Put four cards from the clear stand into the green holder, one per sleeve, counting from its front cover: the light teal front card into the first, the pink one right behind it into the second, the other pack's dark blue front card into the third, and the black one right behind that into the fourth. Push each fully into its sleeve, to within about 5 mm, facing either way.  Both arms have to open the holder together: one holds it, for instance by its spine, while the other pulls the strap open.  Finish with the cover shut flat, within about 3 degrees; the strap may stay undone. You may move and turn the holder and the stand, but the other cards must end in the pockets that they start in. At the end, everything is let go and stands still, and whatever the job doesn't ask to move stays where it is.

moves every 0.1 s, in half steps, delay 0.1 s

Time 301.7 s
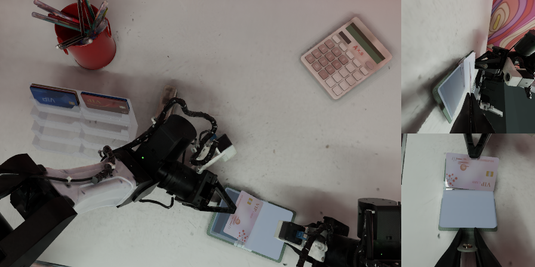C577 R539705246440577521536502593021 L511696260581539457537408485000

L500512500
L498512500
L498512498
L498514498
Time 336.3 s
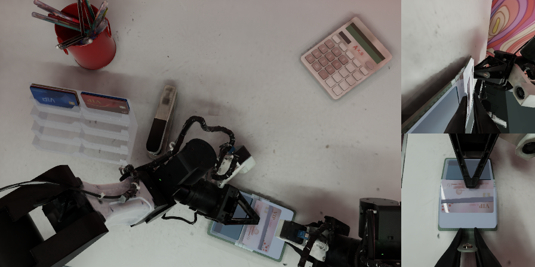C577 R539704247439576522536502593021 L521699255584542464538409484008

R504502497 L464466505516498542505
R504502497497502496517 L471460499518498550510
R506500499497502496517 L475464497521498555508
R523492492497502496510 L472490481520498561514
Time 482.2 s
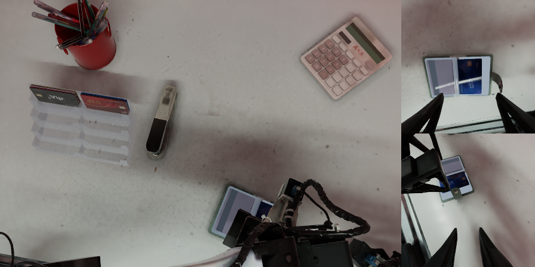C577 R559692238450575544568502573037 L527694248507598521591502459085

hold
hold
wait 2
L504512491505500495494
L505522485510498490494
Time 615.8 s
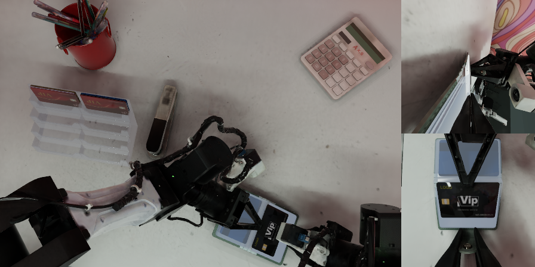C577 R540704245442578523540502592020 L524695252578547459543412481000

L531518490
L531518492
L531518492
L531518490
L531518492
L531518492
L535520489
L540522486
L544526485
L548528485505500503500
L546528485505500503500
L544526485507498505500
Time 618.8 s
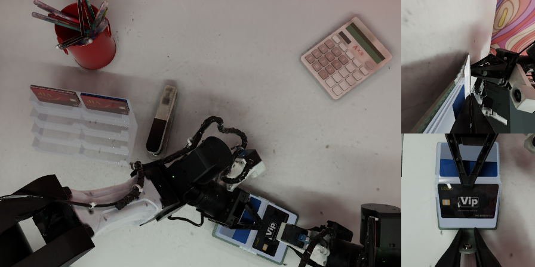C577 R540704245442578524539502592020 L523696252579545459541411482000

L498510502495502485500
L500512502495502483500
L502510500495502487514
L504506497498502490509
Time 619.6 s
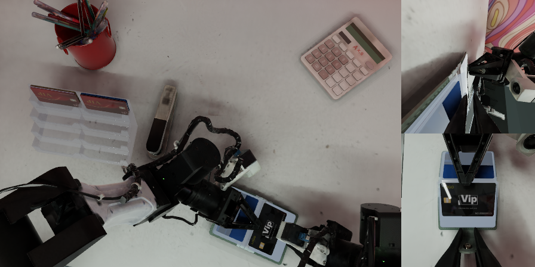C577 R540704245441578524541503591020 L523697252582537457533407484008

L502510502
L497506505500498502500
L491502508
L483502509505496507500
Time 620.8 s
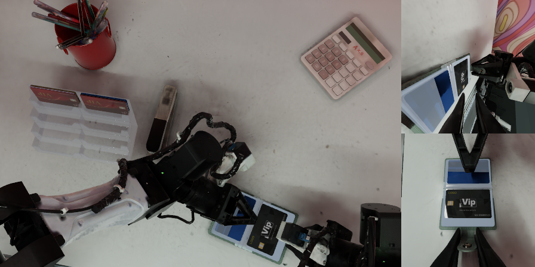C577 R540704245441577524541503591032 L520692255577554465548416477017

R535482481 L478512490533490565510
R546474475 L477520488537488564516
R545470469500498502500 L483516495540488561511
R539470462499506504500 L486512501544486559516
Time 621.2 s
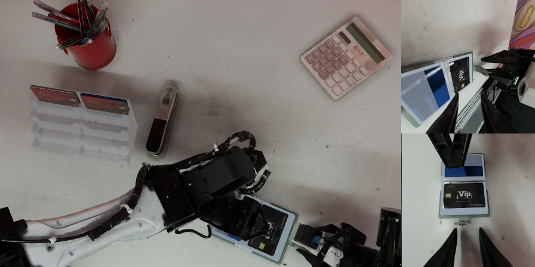C577 R546701244443578527544501590037 L523691251562574474566433466036

R536470456499514504500 L487516505544484559511
R534468457499524506500 L481528506542482561516
R530470457498528509500 L475534507540482561511
R515482462494520509500 L466528513532484551506
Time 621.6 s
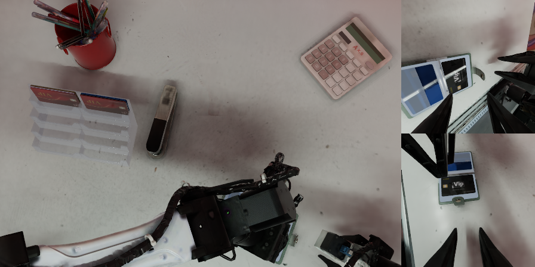C577 R556695241449577539557496582037 L529691247544589492579457457059

R507488464492516512500 L465520517531484545511
R504490469492514512500 L463514517528486541510
R507486474496516511500 L470510516528486537506
R506486480498512509500 L472508512525490536500
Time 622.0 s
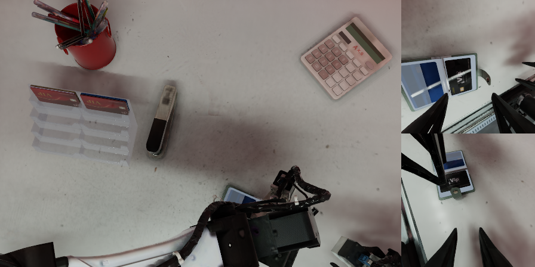C577 R559694237452576543566500575037 L530693246532595502585472456070

R501486484498510509500 L468508512523490532500
R496488489497504507500 L468506514525490534511
R492490491499502506500 L470506512528490537511
R493492495 L475506509530492541506
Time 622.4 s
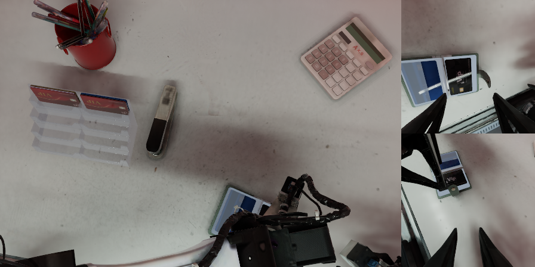C577 R561693236454576546570499572037 L531694245525596508588481457077

R493492497 L471504508530492537500
R493494497 L460504514525492532500
R493494497 L451500522519492527500
R496494499 L456498525516494521500
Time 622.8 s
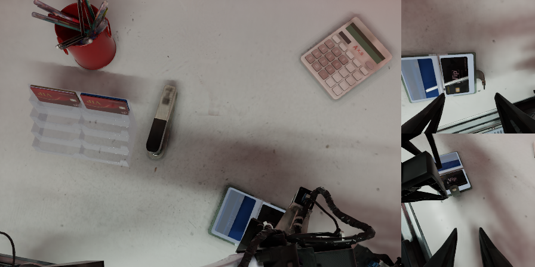C577 R560693236453575546570500572037 L532695243517598514590491457080

R498496498 L464496523516496519500
L466496523516496517500
L469496520513496516500
L474500515509498513500
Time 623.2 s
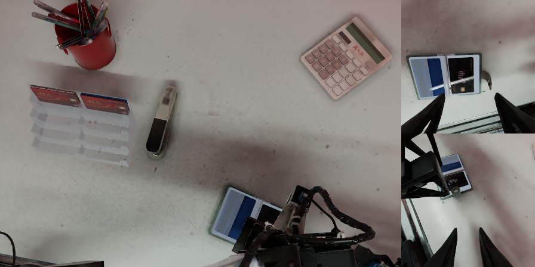C577 R560692236452575546570501572037 L530694245512598518591496458080

L482500510506498509500
L489500504503500506500
L496500501
hold
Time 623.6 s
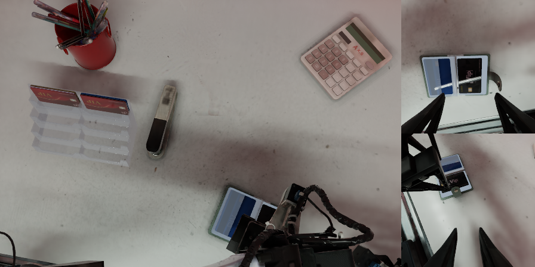C577 R560692236452575546570501572037 L527694246507597522591503459080

hold
hold
L507512493505498493494
L508522488510498486494
L508526486510498486500
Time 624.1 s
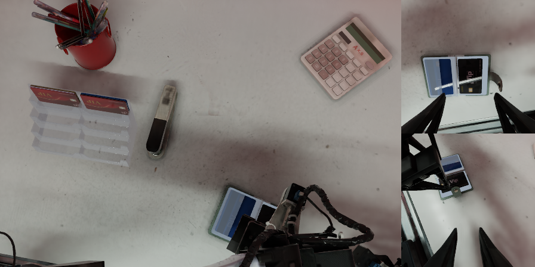C577 R560692236452575546570501572037 L527695246507597523591503459077

L510518486509498484500
L523498493508496480500
L522496498508496480500
L516492497507498482500
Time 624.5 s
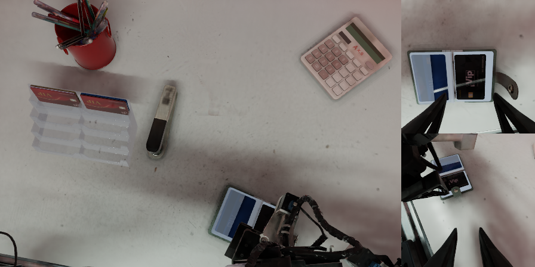C577 R560692236452575546570501572037 L527701244509596527591503460075

L512494498506498487500
L512494498504500487500
L512494498502500487500
L508494498502500489500
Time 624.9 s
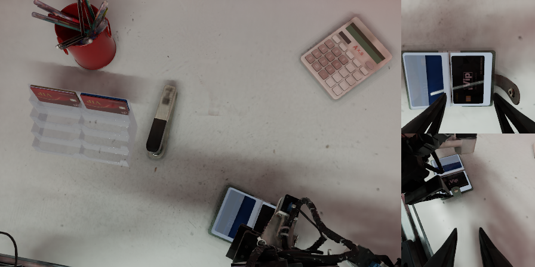C577 R560692236452575546570501572037 L528703244511595528592501460075

L506492497500500492500
L507488497500500492500
L506488497500500492500
L506488497501500494500
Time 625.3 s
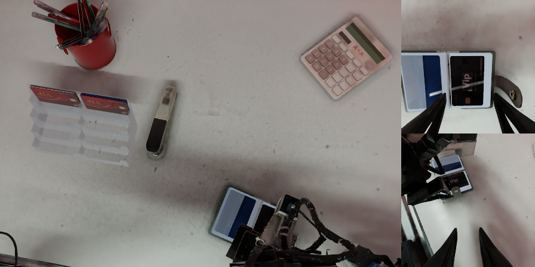C577 R560692236452575546570501572037 L528704244512595529592500460075

L506488497501500494500
L504486497501500494500
L504486497
L504486499
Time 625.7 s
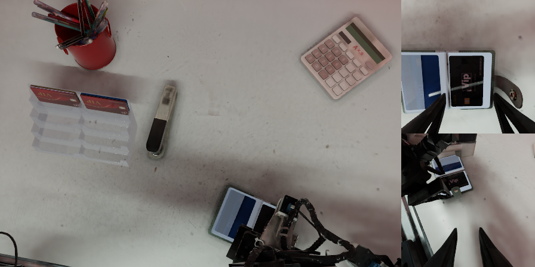C577 R560692236452575546570501572037 L528704244513595529592499460075

L506486501
L504490501
hold
hold
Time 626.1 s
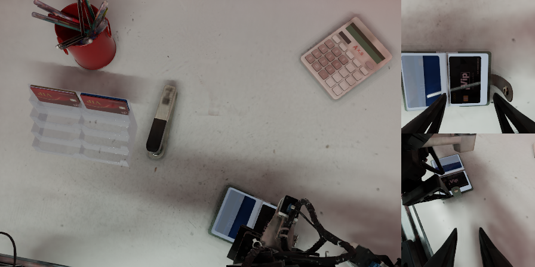C577 R560692236452575546570501572037 L529702244515594529592497460075

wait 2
L498506500
L498510500
L498516500500500502500
L500520500
L500518500
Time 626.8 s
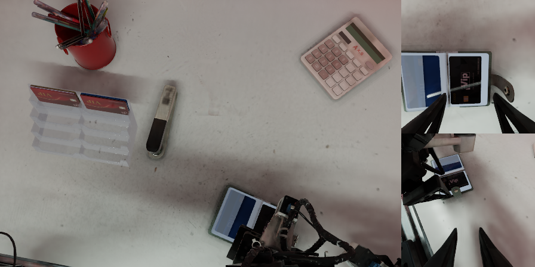C577 R560692236452575546570501572037 L529703244516594529592497460075

L498518498
L496518499
L496518499
L496518499
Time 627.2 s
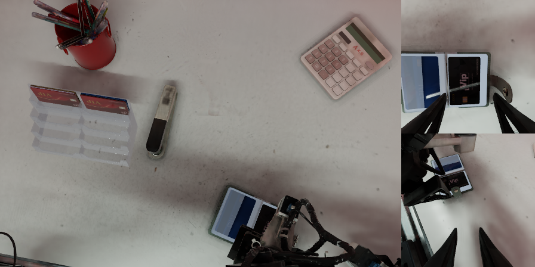C577 R560692236452575546570501572037 L529703244516594529592497460075

L496518499
L496516499
L496516499
L496516501
L496516501
L496514501
L496508501
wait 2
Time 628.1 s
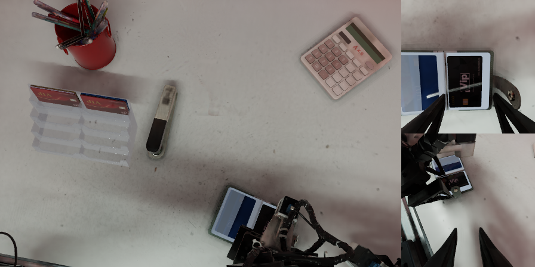C577 R560692236452575546570501572037 L529704244515594529592498460075

hold
L498502500500500502494
L498502500500500502494
L498502500500500502495
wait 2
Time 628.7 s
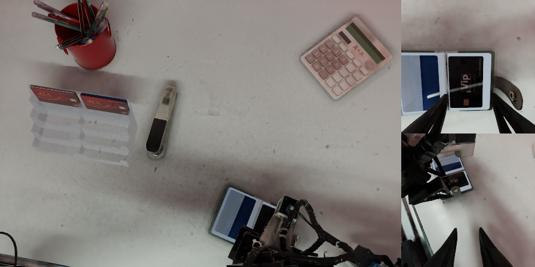C577 R560692236452575546570501572037 L528705244515594530592498461069

L500502498
L500502498500500502495
L502502498500500502495
L502502498498500502494
L504502497498500502495
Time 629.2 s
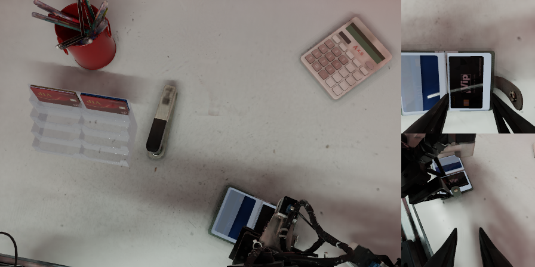C577 R560692236452575546570501572037 L528705244514594530592499461066

L504502497498500500492
L504502497498500500493
L504500497500502500491
L504502497
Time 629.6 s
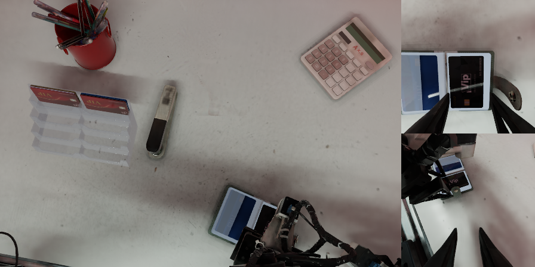C577 R560692236452575546570501572037 L529705244513594530592499461063

L504502497498500500490
L506500497
L506500497
L504500497498500500490
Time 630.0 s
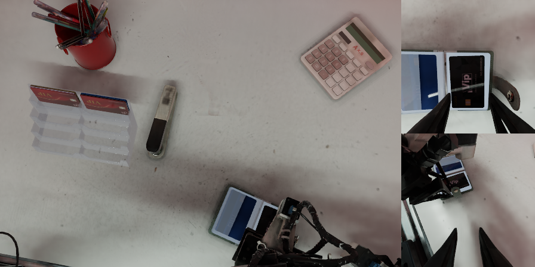C577 R560692236452575546570501572037 L529705244513594530592500461060

hold
hold
L502500498500502498488
L504500497
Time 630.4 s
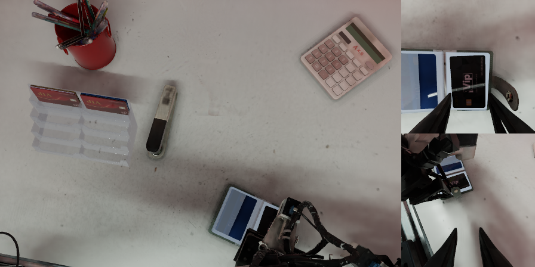C577 R560692236452575546570501572037 L529705244513594530592500461058

L502500500
L502500500
hold
hold
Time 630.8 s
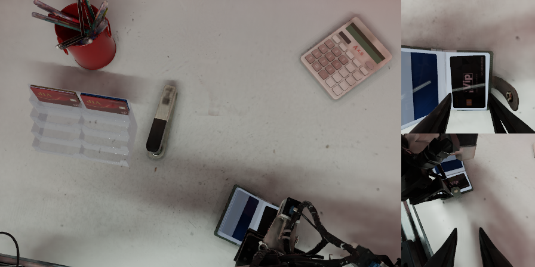C577 R560692236452575546570501572037 L529705244513594530592500461057

hold
hold
hold
L502500500500502500508
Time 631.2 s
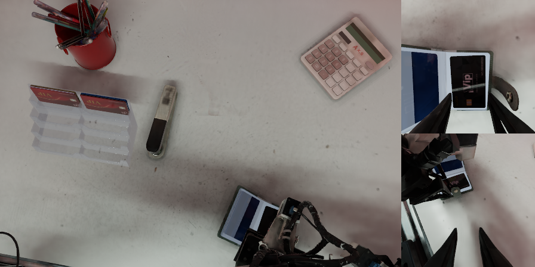C577 R560692236452575546570501572037 L529705244513594530592500461057

hold
L500498500500502498514
L500498502500502500505
L496498503
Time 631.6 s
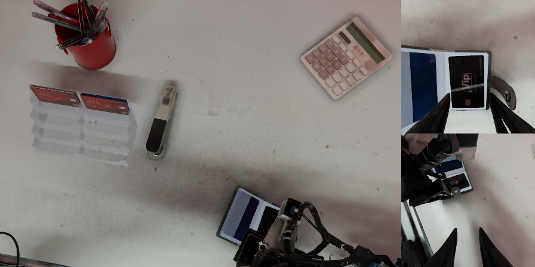C577 R560692236452575546570501572037 L530705243514594530592499460064

L492498502
L496498501501498504500
L496496501
L496496501
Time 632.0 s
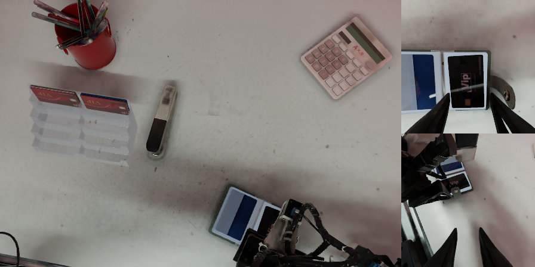C577 R560692236452575546570501572037 L530705243514594530591500459063

L496496503
L496496503
L496496501
L496496501
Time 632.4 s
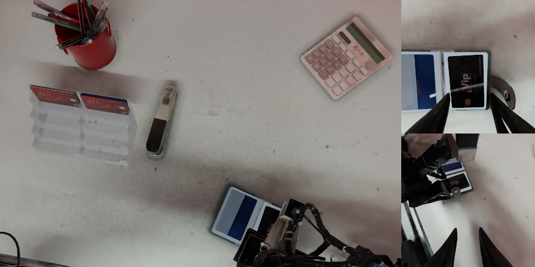C577 R560692236452575546570501572037 L530705243513594530591500459063

L496496501
L498496502
hold
hold
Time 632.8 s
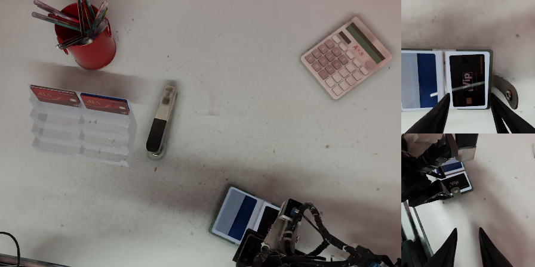C577 R560692236452575546570501572037 L529705243512595530592501460063

hold
hold
hold
hold
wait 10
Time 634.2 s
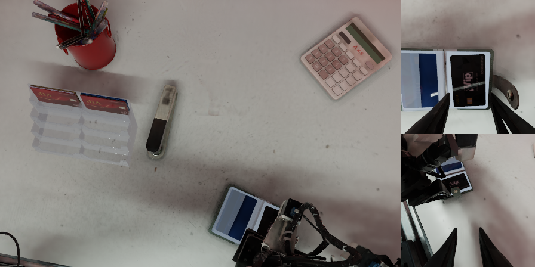C577 R560692236452575546570501572037 L529705244512594531592502460063

L502498500500500500495
L504498499500500500495
hold
hold
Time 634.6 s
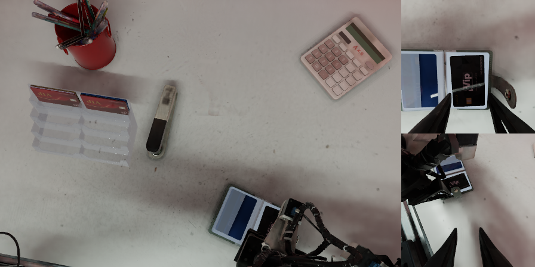C577 R560692236452575546570501572037 L530704244512594531592501460058

hold
hold
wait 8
L500500500500500500495
L502500498500500500495
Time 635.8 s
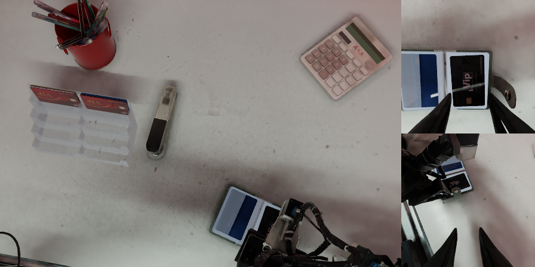C577 R560692236452575546570501572037 L530704244512594531592502460058

L502500498500500500493
L502500500500500500494
L502500500500500500493
L502500500500502500493
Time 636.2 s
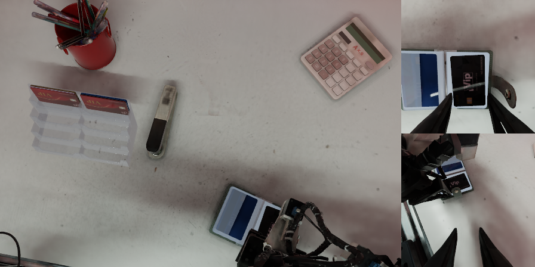C577 R560692236452575546570501572037 L530704244511594531592502461055

L502500500500502500490
L502500500
hold
hold
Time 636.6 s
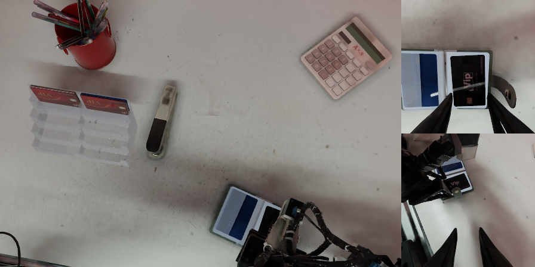C577 R560692236452575546570501572037 L530704244511594531592502461055

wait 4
L500496500497500493490
L500492500493500485490
L500490498490500480490
L499486494487502474490
L499486496485502474490
L499484496484502472490
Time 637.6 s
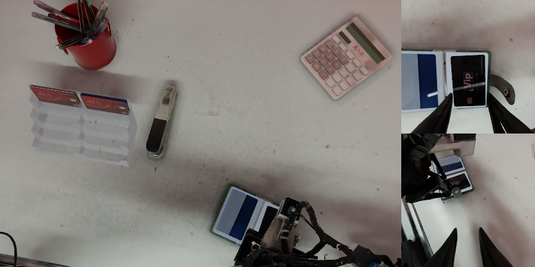C577 R560692236452575546570501572037 L530704244519594529592494460054

L499484496485502476490
L499482494485500476490
L499484494489502484490
L499486494491502487490
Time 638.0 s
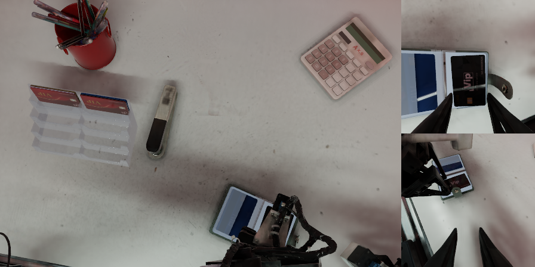C577 R560692236452575546570501572037 L530703244529592525590482461054

L499486494492502491490
L499486494494502491490
L499486494494502491490
L499486494495500493490
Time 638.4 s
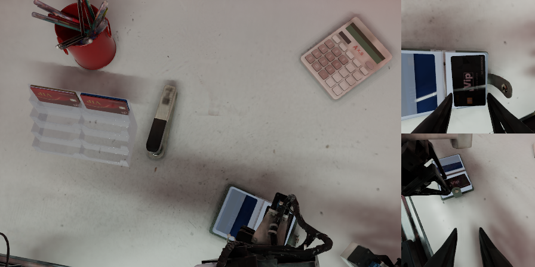C577 R560692236452575546570501572037 L530703244530592524590481461054

L499488494495500495490
L501488496
L502488498
L502490500
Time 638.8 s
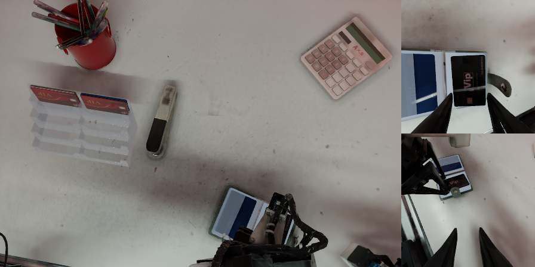C577 R560692236452575546570501572037 L529702243532592522589479461054

L502492502
L502496502
hold
hold
